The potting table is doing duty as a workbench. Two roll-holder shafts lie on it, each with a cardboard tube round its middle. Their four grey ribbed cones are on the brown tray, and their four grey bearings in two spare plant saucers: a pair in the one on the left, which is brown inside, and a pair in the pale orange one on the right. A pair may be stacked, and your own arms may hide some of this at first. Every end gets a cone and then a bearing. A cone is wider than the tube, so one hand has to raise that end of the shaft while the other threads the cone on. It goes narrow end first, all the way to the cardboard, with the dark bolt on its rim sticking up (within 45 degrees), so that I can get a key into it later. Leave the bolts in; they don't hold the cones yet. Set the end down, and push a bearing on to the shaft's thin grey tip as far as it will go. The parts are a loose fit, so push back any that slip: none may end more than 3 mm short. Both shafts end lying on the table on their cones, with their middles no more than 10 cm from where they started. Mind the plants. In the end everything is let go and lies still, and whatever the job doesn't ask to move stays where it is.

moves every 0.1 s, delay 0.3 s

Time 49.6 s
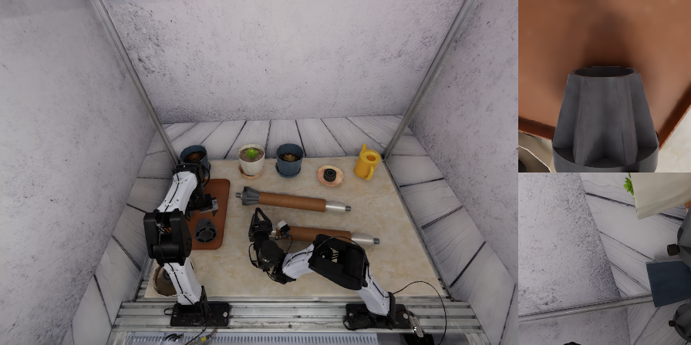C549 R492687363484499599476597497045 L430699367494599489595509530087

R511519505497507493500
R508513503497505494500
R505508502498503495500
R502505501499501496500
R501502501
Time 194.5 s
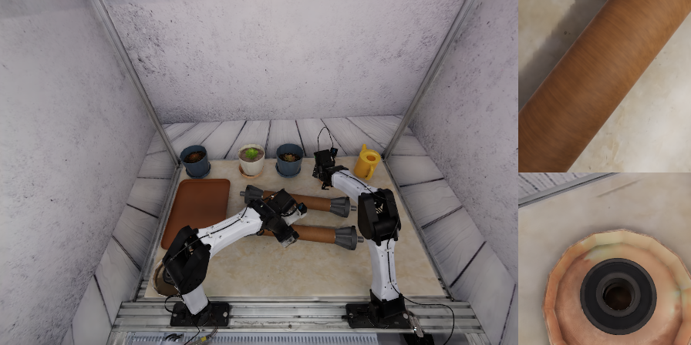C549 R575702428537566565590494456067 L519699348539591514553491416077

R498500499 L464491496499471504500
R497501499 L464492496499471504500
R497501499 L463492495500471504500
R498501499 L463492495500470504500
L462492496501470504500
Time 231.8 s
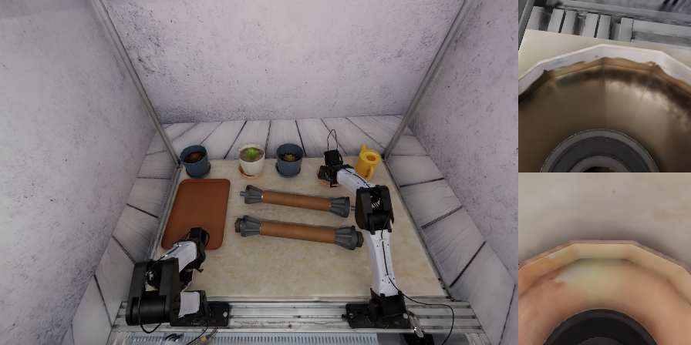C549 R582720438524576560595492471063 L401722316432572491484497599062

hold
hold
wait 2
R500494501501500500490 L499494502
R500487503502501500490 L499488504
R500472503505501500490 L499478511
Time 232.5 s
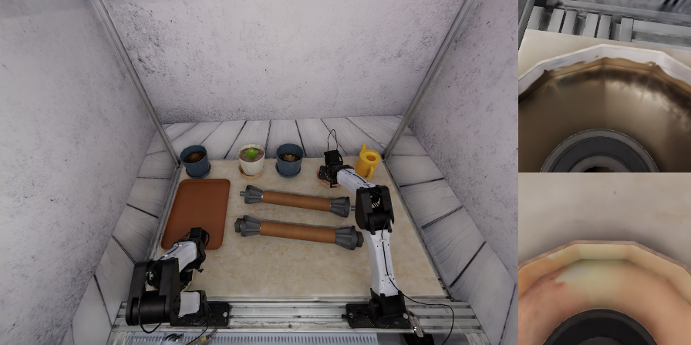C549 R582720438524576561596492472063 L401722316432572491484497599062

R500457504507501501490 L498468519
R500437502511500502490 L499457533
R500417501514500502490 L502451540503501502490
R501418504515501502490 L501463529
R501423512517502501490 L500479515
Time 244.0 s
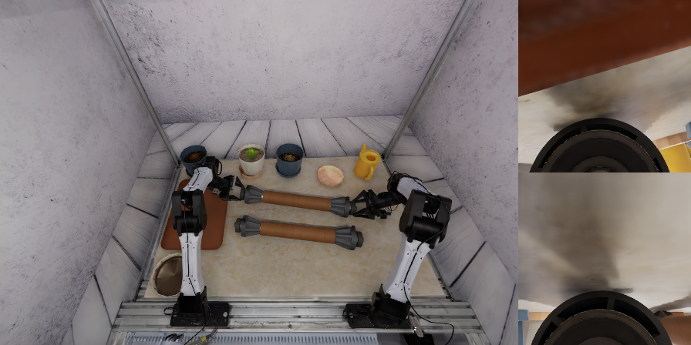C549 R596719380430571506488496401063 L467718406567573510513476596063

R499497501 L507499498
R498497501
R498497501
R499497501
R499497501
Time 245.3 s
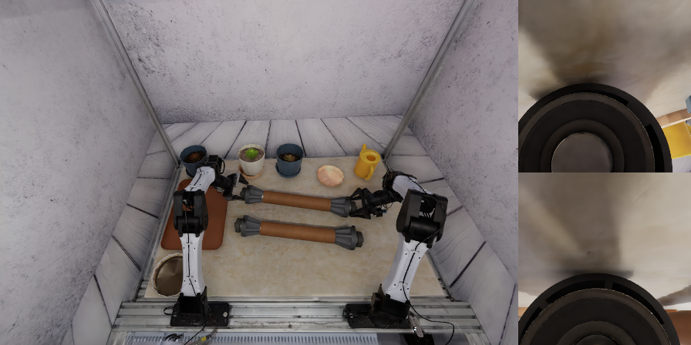C549 R592717381429570504492497400075 L472714406573568509514472595075

R496505502499501497500 L500514498497498506500
R496506501499502497500 L502514498497498506500
R493508500498501497500 L504514498497498506500
R492509500498501498500 L507514497497499506500
R493509500498502498500 L509514497497499506500
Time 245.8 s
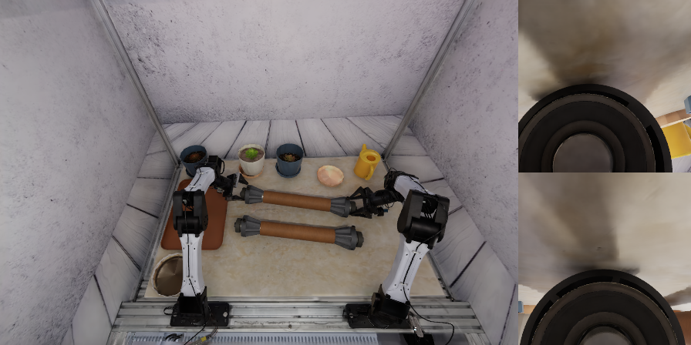C549 R593716381429571506491499400075 L472714406573568510513472595075

R494509500 L509514497498500506500
R494509500 L509514497498500506500
R495509499 L509514497498500505500
R495509499 L509514497498500505500
R495509499 L510514496497501505500
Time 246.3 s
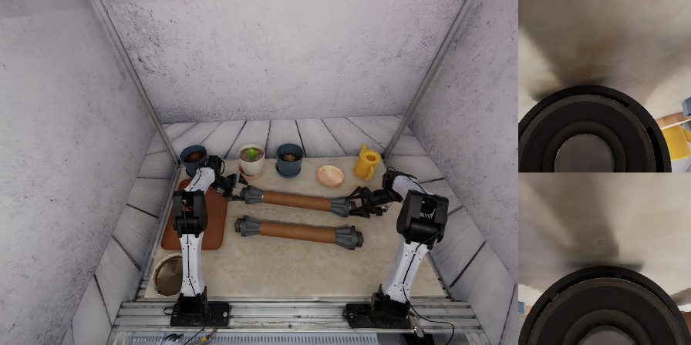C549 R591716382430571507489499401075 L472714406572568511511473596075

R495509499 L510514497497501505500
R495508499 L509514497497501505500
R495507499 L509514497497501505500
R495505499 L509514497497501505500
R495503499 L510514497497501505500
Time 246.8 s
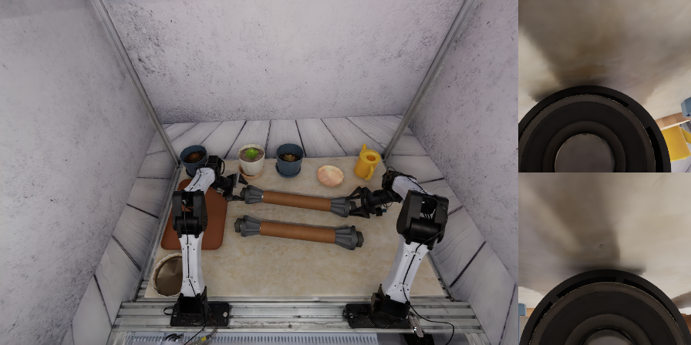C549 R591717382431572507489499401075 L472714406572569511511472596075

R495502499 L509513497497501504500
R495501499 L509512497497501503500
R495501499 L509512496497501503500
R495501499 L509512496497501503500
R495501499 L509512496497501503500
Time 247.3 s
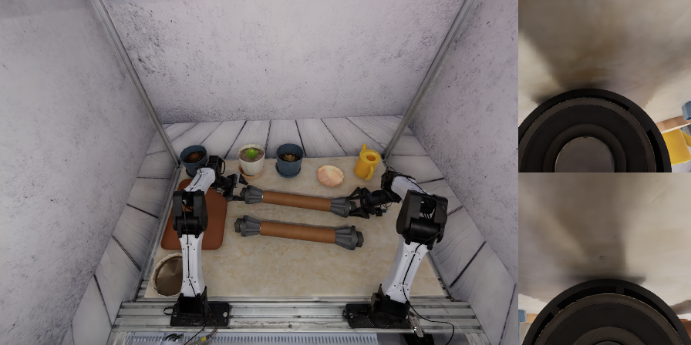C549 R591718382432573507488499401075 L472715406571570512511473596075

R495501499 L509512496498501503500
R496501499 L509512496498501503500
R496501499 L509512496498501503500
R495501499 L509512496497501503500
R495501499 L509512496497501503500
R494501499 L509513495498502504500
R493501499 L509515495498503505500
R492501499 L508516494498504506500
R491500499 L508516494498504506500
R489499500 L509516494498504506500
R488498500 L510516493498503505500
R487497500 L511515493497503504500
R486497501500499503500 L512514493497503504500
R487497501500499503500 L511514493497502503500
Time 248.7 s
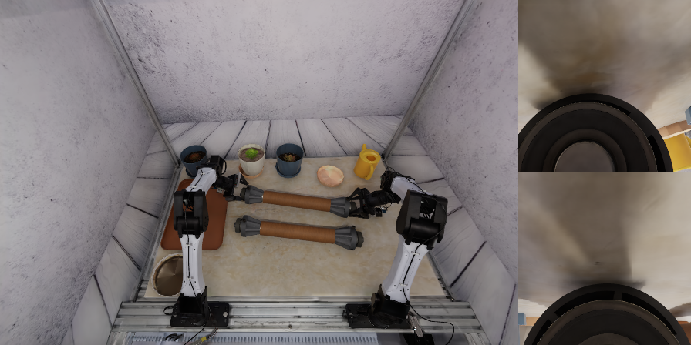C549 R591718382433574507488498401075 L472715406568572512513472595075

R487497501500499504500 L511513493497502503500
R487497501500498504500 L511513493497502502500
R486497501500498504500 L511513493497502502500
R487497501500499504500 L511513493497502502500
R487497501500498505500 L511513493497502502500
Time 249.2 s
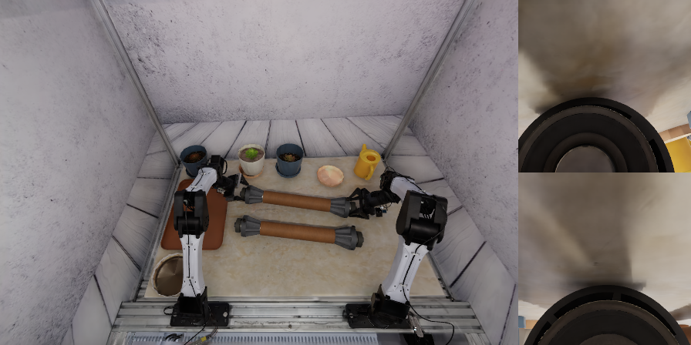C549 R591718381434575507488498401075 L472716406567573512514472595075

R487497501500498505500 L511513493497502502500
R487496501500498505500 L511512493497502502500
R487496501500498504500 L511512493497502502500
R487496501500498505500 L511512493497502502500
R487496501500498505500 L511512493497502502500
R487496501500499505500 L511513493497502502500
R487496501500498505500 L511512493497502502500
R484496502500498505500 L513513493497502502500
R482496502500498505500 L515513492497502502500
R480495502500499505500 L517514492496502502500
R478495503500499505500 L518514492496502502500
R476495503500498505500 L520514492496502501500
R474493504500498506500 L521514491496502500500
R475493504501498507500 L521513491496502500500
R474493504501498507500 L522513491496503500500
R474493504501498508500 L522512491495503499500
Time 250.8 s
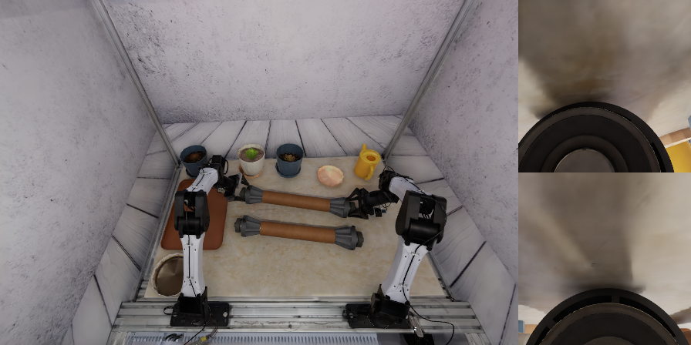C549 R591719381436576506487498401075 L473716406566574512514472595075

R474492504501498508500 L522512490495503499500
R477493504501498509500 L519511491496503499500
R480493503501498509500 L517511491496503499500
R483493502501498509500 L515512492495503499500
R486494502501498509500 L513512492495503499500
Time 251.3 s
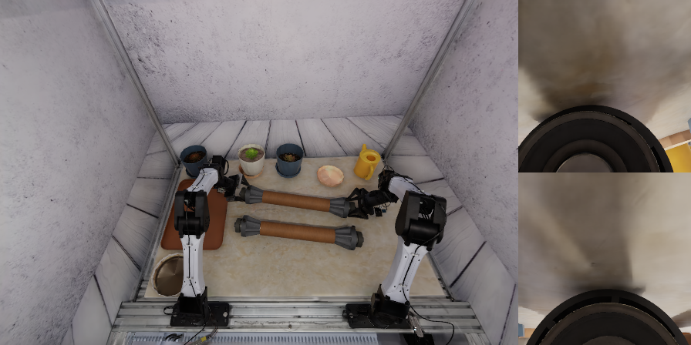C549 R591719381437578506487498401075 L473717406565575513514472595075

R486494502501498509500 L512511492496503499500
R489494501501498509500 L510511493496503499500
R492495501501498509500 L507511493496503499500
R493495501501498509500 L507511493495503499500
R492495500501498509500 L507512493495503499500
R492495500501498509500 L507511493495503499500
R492495501501498509500 L507512493495502499500
R492495501501498509500 L507512493495502499500
R492495501501498509500 L507512493495502499500
R492494500501498509500 L507512493495502499500
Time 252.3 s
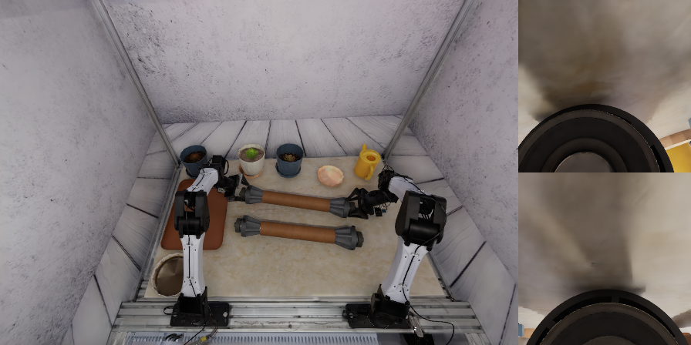C549 R591719381437578506487498401075 L473716406565575513515471595075

R492495500501499507500 L507512493495502499500
R493495500501499506500 L507512494495502499500
R493495500501499505500 L507512494495502499500
R493495500501499505500 L506511494496502499500
R493495500501499505500 L507511493496502499500
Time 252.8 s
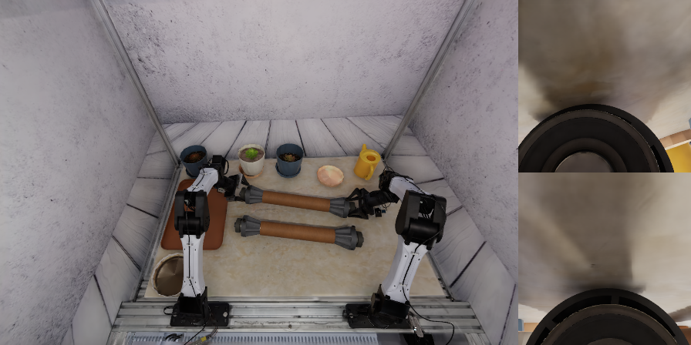C549 R591719381435575506488497401075 L473716406565575512515471595075

R493495500501499505500 L506511494496502499500
R493495500501499505500 L506512493496502499500
R494493499501499504512 L505511492496502499512
R495492497501499504512 L503511490496502499512
R496492498501499504508 L502511490496502499508
R497493501503499504500 L501512489495501499500
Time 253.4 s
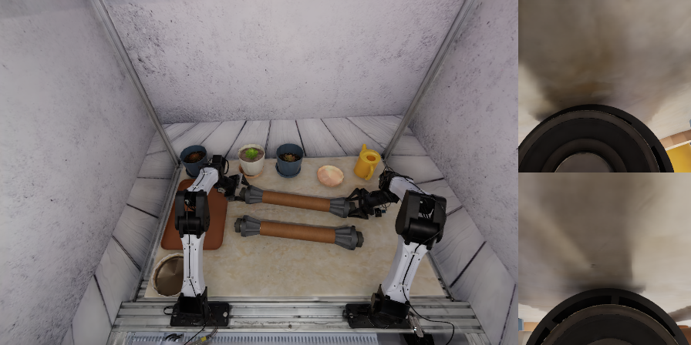C549 R591719381434575506488497401077 L473717406565575512515472595077

R498493501503499504500 L500512490495501499500
R498493501503499503500 L500511490495500499500
R503491501503501503500 L495509492495498499500
R508489500503503503500 L490507493494496499500
R511483500505505502500 L487498494496495499500
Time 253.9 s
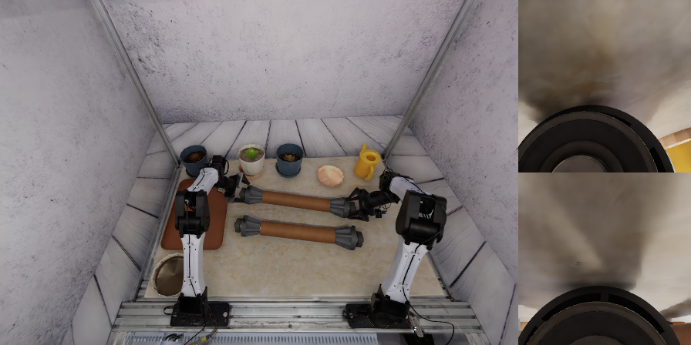C549 R590719380433574504489496401086 L473717406566575511517470594086

R514476500507506500500 L484489496498494500500
R517464500510506498500 L482475498502494500500
R519452500513506495500 L480459501506494500500
R525439500518507492500 L476438503512493500500
R530434498520508489500 L472421508517492500500
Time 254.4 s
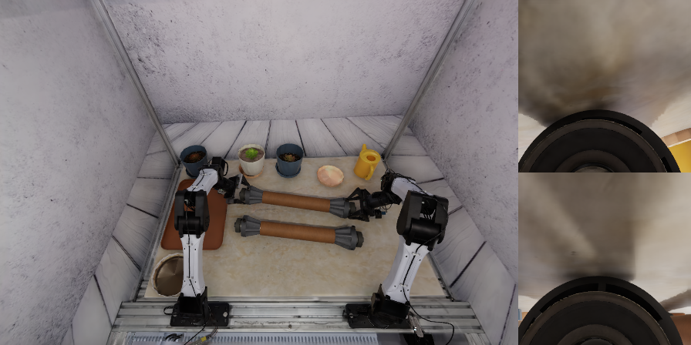C549 R590716380430571507488497401086 L473718405567574510516472595086

R529454497514508489500 L473435510516493502500
R536456493513511488500 L462441509516490505500
R540456490513512488500 L452447506515488507500
R537467491510512489500 L452461506512488507500
R531478493507510490500 L456473508510488508500
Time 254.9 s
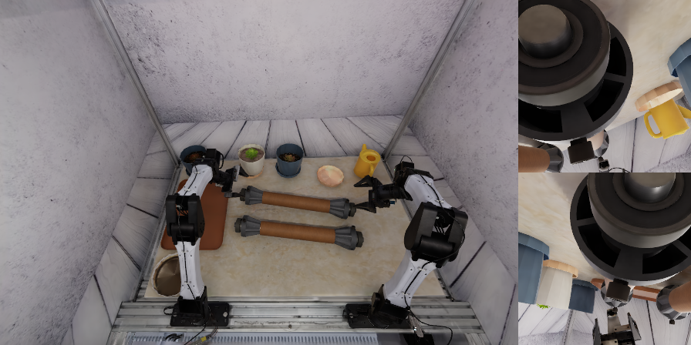C549 R592694381431568525485520403086 L474697403572567518513461591087

R523494497503507491500 L464489510507490508500
R520504499500506492500 L468501510504491508500
R520505499499506492500 L468502511504491509500
R520504499500506492500 L469501512505492509500
R518504499499505492500 L471500511505492509500
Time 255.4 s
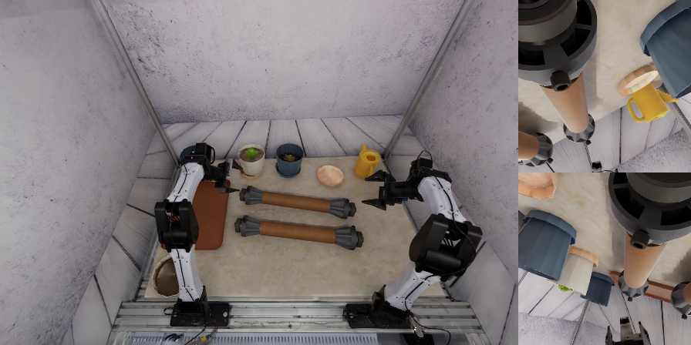C549 R597683379436567536480530407086 L469685402572564525509455589087

R516503499499505493500 L477499509504494508500
R512500500500504494500 L486498506504496507500
R507498501501502496500 L494499504503498505500
R503499501 L498499503502499503500
hold
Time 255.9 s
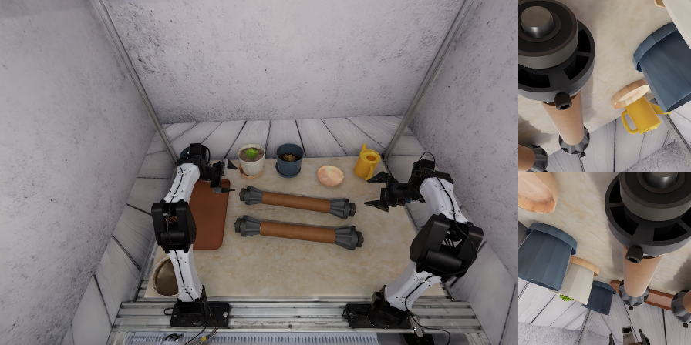C549 R600684378439570536478529407086 L463686403569566530506454589087

L501502500
hold
hold
hold
hold
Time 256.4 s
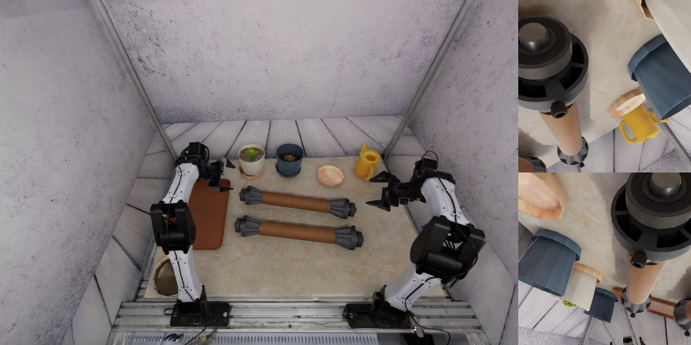C549 R602684378442572538478531408086 L461685405565569533506451587087

hold
hold
hold
hold
hold
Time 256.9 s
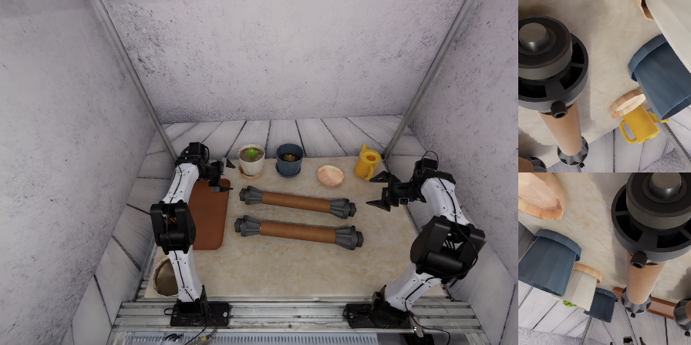C549 R602684378442572538478531408086 L461685405565569533506451587087

hold
hold
hold
hold
hold
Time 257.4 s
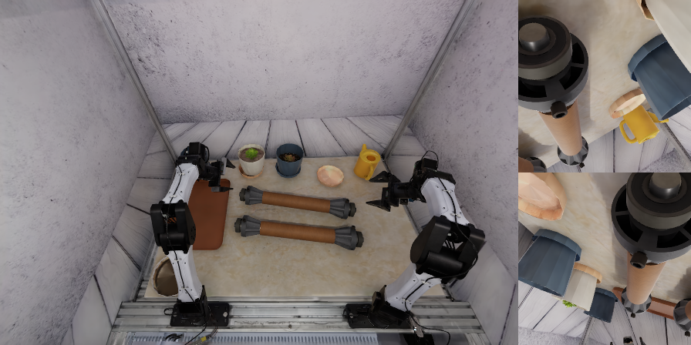C549 R602684378442572538478531408086 L461685405565569533506451587087

done
